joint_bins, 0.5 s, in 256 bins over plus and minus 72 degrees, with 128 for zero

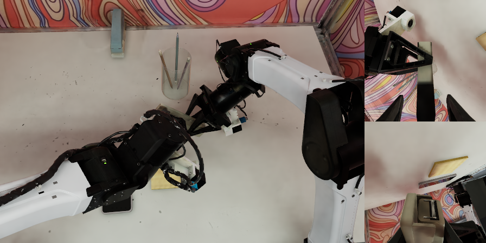R joints 21 123 94 -67 -52 103, 319 -48 96, -33 72 -61, -94 -19 29, 38. L joints -57 86 54 -10 -23 93, 278 -5 150, 69 -36 -62, -34 60 -73, 57. Camera 0 5 723, 47 -5 -88, -3 -100 4

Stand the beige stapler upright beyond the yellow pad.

128 127 127 128 128 128 0 129 141 132 140 122 124 155
